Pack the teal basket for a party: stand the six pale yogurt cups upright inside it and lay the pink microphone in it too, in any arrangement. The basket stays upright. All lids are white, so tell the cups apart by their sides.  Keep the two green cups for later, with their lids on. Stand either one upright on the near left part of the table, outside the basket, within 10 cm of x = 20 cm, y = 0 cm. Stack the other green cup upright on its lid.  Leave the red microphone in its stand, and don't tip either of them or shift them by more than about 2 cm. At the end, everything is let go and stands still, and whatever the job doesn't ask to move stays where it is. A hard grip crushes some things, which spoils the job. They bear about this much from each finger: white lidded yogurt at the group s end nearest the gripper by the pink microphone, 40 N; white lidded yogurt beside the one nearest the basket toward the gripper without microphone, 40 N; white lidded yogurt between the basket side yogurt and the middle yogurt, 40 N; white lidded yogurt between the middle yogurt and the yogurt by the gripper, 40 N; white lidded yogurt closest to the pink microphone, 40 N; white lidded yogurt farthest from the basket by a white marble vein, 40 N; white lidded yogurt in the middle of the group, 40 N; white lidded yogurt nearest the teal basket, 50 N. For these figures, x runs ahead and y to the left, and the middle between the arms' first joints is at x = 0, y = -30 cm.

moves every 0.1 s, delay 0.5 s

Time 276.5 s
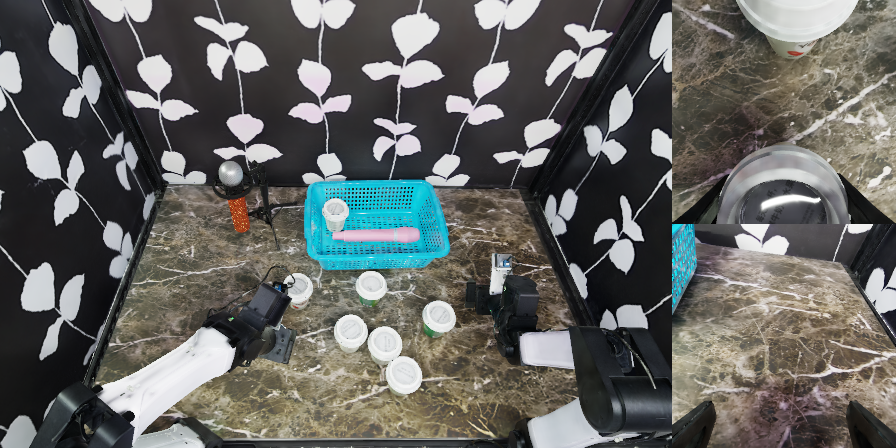C551 R598705381513548587599487492094 L470708343511591539596500472069

L509427515505495499500
L516431524504491500500
L519439529502489502500
L524455540501487503500
L525463549502486503500
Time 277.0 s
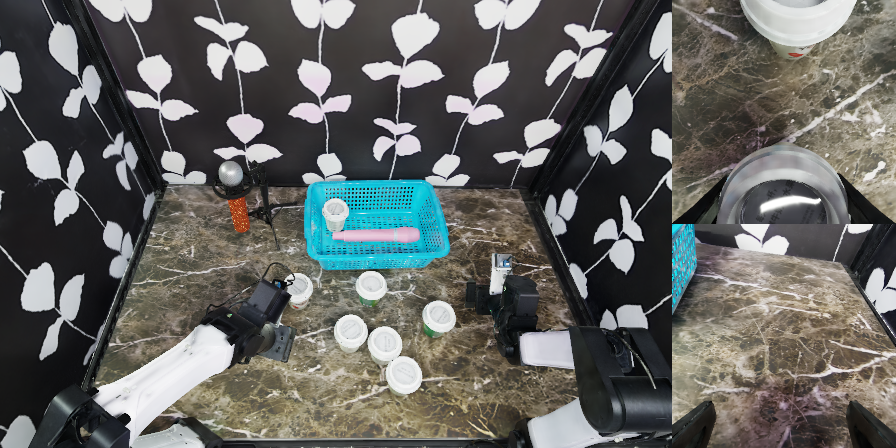C551 R598705381513548587599487492094 L470700344512591540596499473069

L526472558504485502500
L527476564506485502500
L528478566507486501500
L528479568508486501500
L529486566508486501500
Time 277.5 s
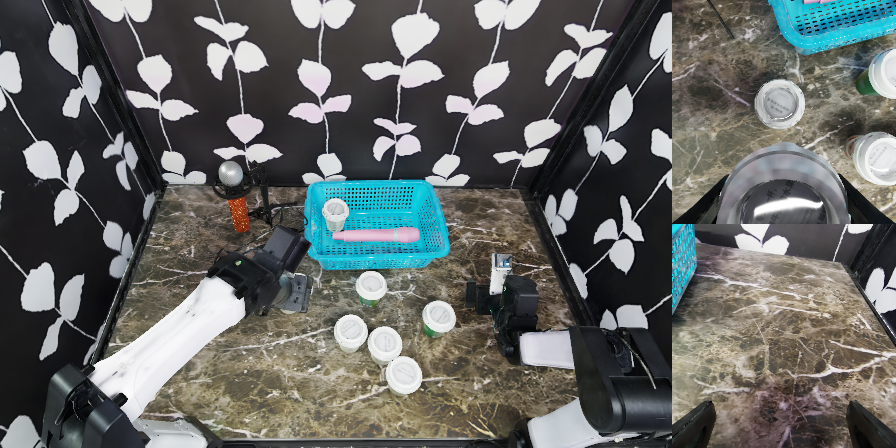C551 R598705381513548587599487492094 L481675361509588547599499483069

L529493563507486501500
L527510555506486502500
L525524548505487503500
L516531533503490503500
L511531523503492503500
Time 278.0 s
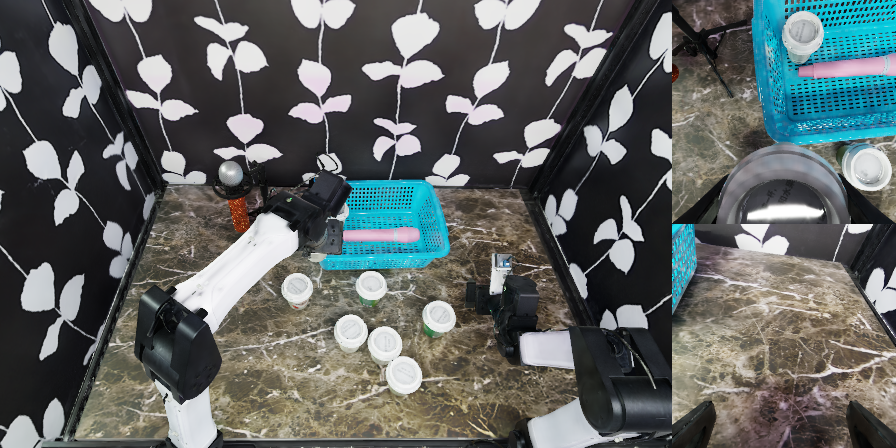C551 R598705381513548587599487492094 L495669389502584554600499498069

L504516512503495502500
L503499509505496500500
L503492507506497500500
L502492506505497500500
L502492505505497500500
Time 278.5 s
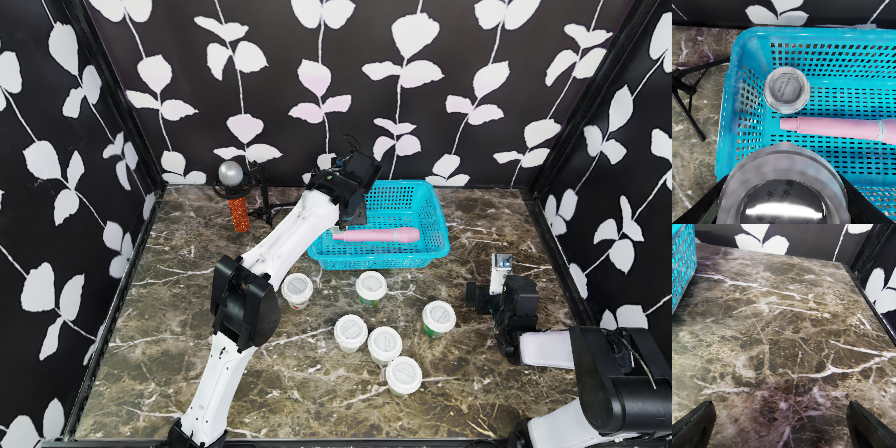C551 R598705381513548587599487492094 L504681408494583555600501510069

L502492505505498500500
L502492505505498500500
L502493505504498500500
L502493504504498501500
L502493503504498501500
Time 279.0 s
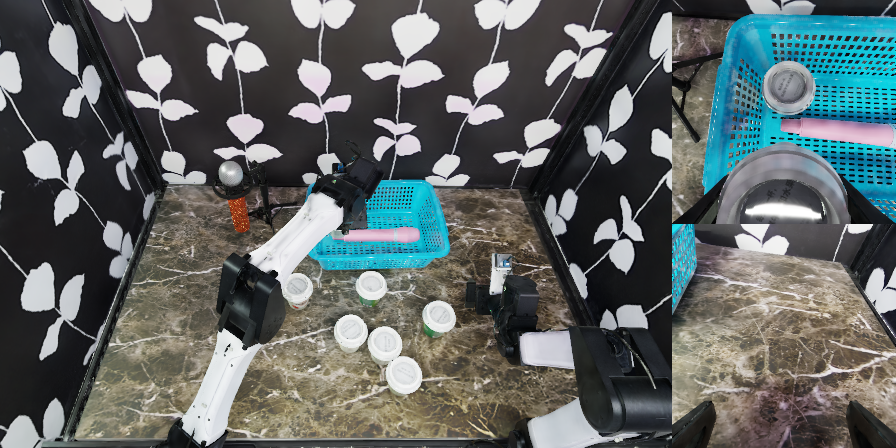C551 R598705381513548587599487492094 L504682409493583555599501511069

L502493503504498501500
L502493503504498501500
L502494503504498501500
L502493503504498501500
L502494503504498500500
L502494503504498500500
L502494503503498500500
L502494503503498501500
L502494502503498501500
L501495502503498501500
L501496501502498501500
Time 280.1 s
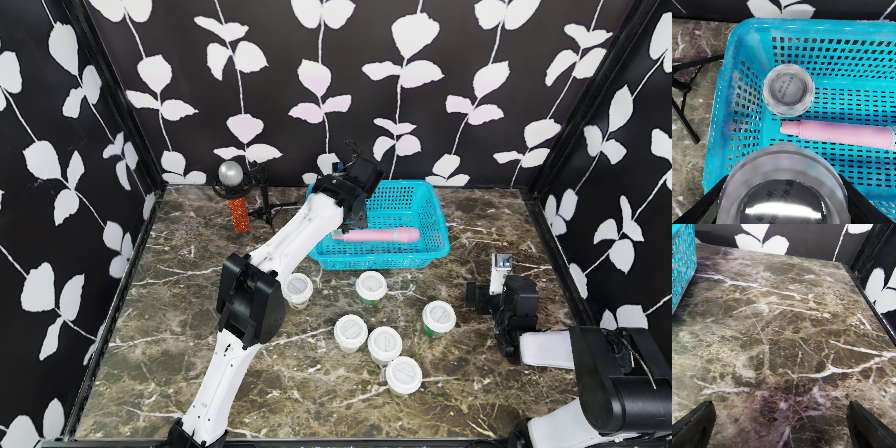C551 R598705381513548587599487492094 L504682410493582556599501512069

L501496501502498501500
L501497501502498501500
L501496501503498501500
L501496502503498501500
L502508500496498500500
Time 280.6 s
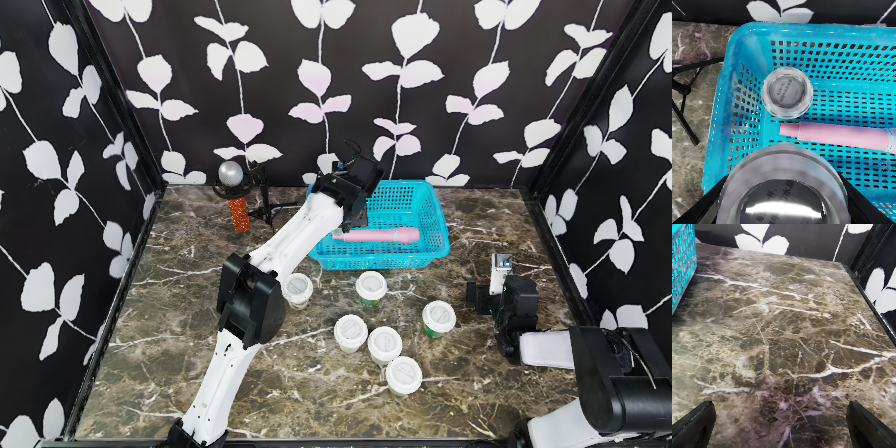C551 R598705381513548587599487492094 L505681410493582557599500512069

L503519499490498499500
L503537498486498500500
L502553492483499501500
L497552491486498501500
L497541495491498500500
L498527499497498498500
L502516504501498497500
L503508505503498497500
L504497507505498496500
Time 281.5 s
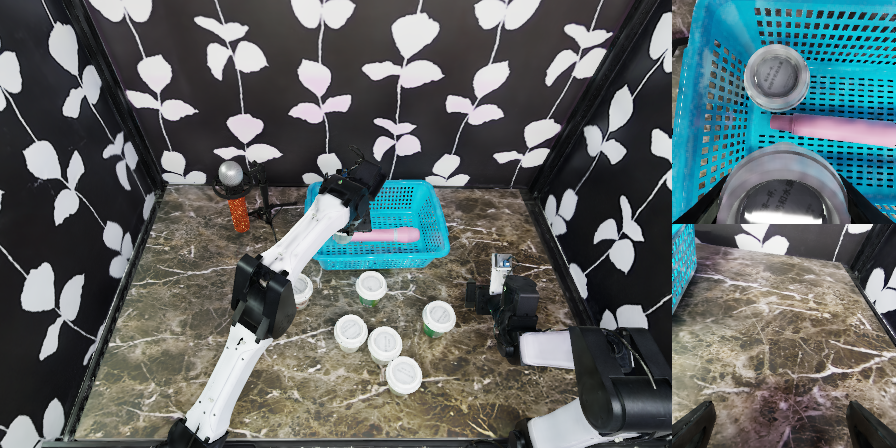C551 R598705381513548587599487492094 L507694409493589545599501512069

L503493507505498496517
L501489505504498497517
L501489504503498497511
L499489502502498498500
L499489501502498498500
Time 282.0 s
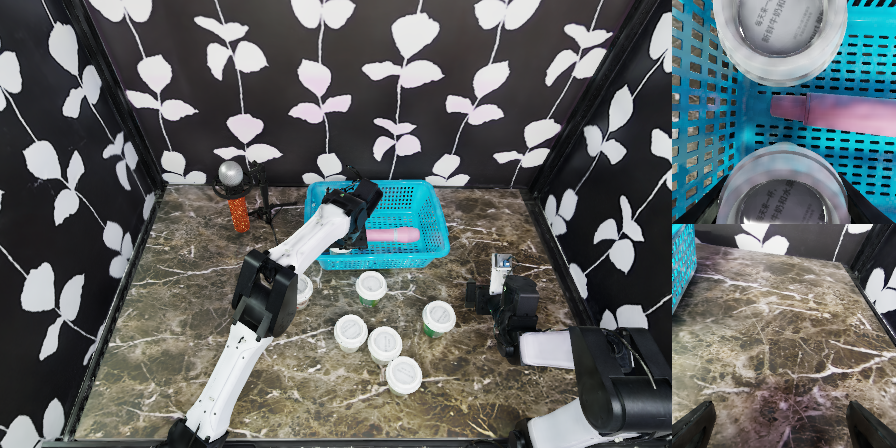C551 R598705381513548587599487492094 L506706408493592539599503512069

L499489501
R501487494498496501500 L498479500
R502474487496492501500 L498470499501499500500
R492460475492487502500 L495455497502498501500
R481455466488484503500 L492447496503498502500
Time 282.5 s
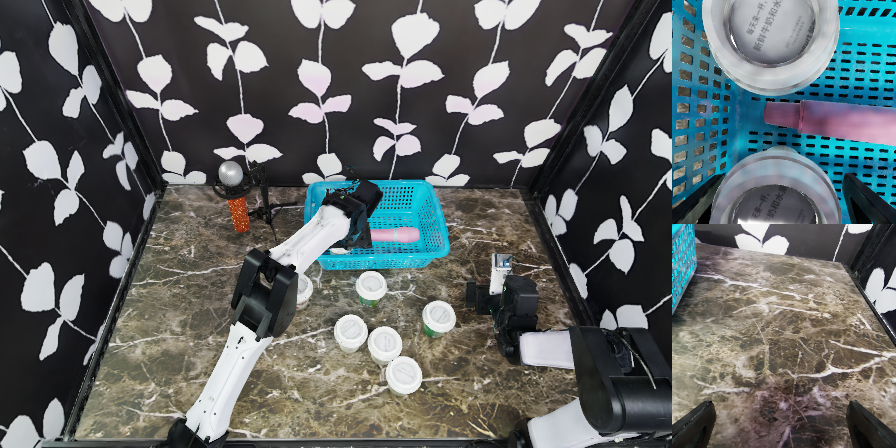C551 R598705381513548587599487492094 L507706409494591541599501512085

R463468454481483503500 L481452486501499504508
R454484443475484503500 L471456478500499506508
R446502435471484502500 L457461468500499506505
R445509432470485501500 L447458466503498504500
R447513432471487499500 L439463466506498502500
